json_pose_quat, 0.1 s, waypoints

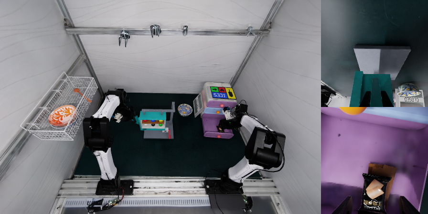R 364 -400 82, 41 5 -91, 8 -100 -1, 60. L 363 224 145, -2 -42 -91, 100 -1 -2, 10. Camera -125 64 865, 64 -2 -76, -1 -100 1
{"right": {"position": [0.364, -0.400, 0.082], "rotation": [0.015, -0.977, -0.039, -0.208], "gripper": 0.060}, "left": {"position": [0.363, 0.224, 0.145], "rotation": [0.144, 0.693, 0.688, -0.160], "gripper": 0.010}}

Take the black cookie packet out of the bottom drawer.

{"right": {"position": [0.361, -0.402, 0.051], "rotation": [-0.015, -0.978, 0.079, -0.192]}, "left": {"position": [0.364, 0.224, 0.145], "rotation": [0.145, 0.689, 0.691, -0.161], "gripper": 0.000}}
